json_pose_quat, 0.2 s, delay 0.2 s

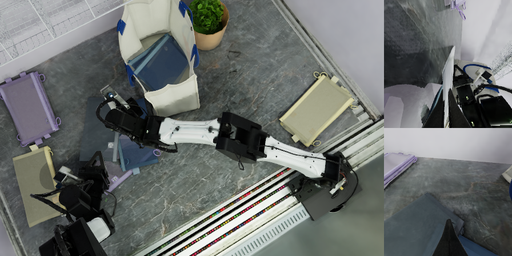R 525 130 23, 85 14 -50, 15 -99 -2, 0. L 390 248 43, 81 -46 -37, 33 -16 93, 6. Camera 102 87 1010, 22 -13 -97, -51 -86 0
{"right": {"position": [0.525, 0.130, 0.023], "rotation": [0.047, -0.865, -0.060, -0.496], "gripper": 0.000}, "left": {"position": [0.390, 0.248, 0.043], "rotation": [0.490, 0.711, 0.422, 0.276], "gripper": 0.006}}

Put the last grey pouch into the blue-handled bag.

{"right": {"position": [0.518, 0.129, 0.009], "rotation": [0.037, -0.874, -0.075, -0.478]}, "left": {"position": [0.395, 0.246, 0.054], "rotation": [0.503, 0.704, 0.408, 0.290], "gripper": 0.000}}
